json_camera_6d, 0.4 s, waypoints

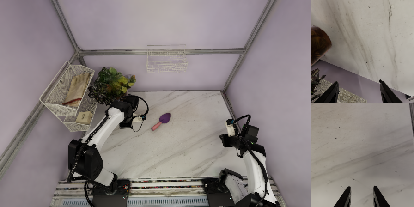R 413 200 813, -6 0 100, 100 -7 6, 32. L -185 108 822, -26 33 91, 11 94 -31, 60. Camera 888, 0 -63 -77
{"right": {"position": [0.413, 0.200, 0.813], "rotation": [-0.070, -0.998, -0.002, 0.996, -0.070, 0.064], "gripper": 0.032}, "left": {"position": [-0.185, 0.108, 0.822], "rotation": [0.959, -0.019, 0.284, 0.111, 0.944, -0.311], "gripper": 0.060}}

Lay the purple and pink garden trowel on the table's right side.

{"right": {"position": [0.413, 0.200, 0.813], "rotation": [-0.070, -0.998, -0.001, 0.995, -0.069, 0.065], "gripper": 0.032}, "left": {"position": [-0.091, 0.120, 0.866], "rotation": [0.842, -0.539, 0.032, 0.530, 0.815, -0.234], "gripper": 0.060}}
